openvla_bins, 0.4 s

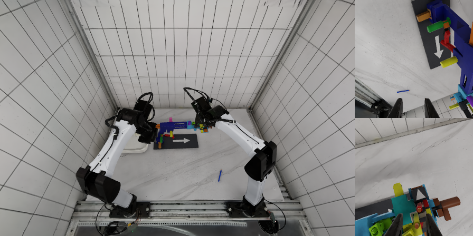R 158 4 845, 12 1 99, 97 22 -12, 26. L -116 107 745, 30 48 83, 24 -88 42, 21. Camera 893, 0 -65 -76

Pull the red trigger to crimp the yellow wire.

126 129 127 128 128 128 72 128 128 128 128 128 128 56
